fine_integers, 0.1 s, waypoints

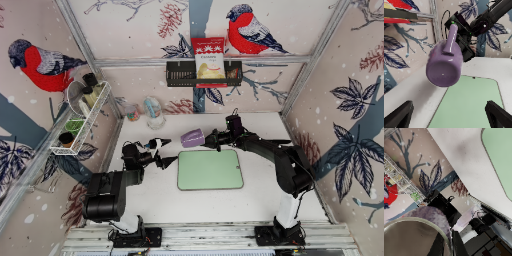R 371 20 189, -1 96 -28, -58 -23 -78, 8. L 329 161 203, 36 -93 0, -93 -36 -10, 88. Camera -119 58 895, 64 1 -77, -1 -100 -2
37128,1978,18925,-17929,5733,4358,781,32910,16131,20322,14503,-10970,15419,8751

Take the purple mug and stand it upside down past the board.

37130,1978,18923,-18002,5793,4374,0,33891,14122,21322,14536,-10962,15341,8874
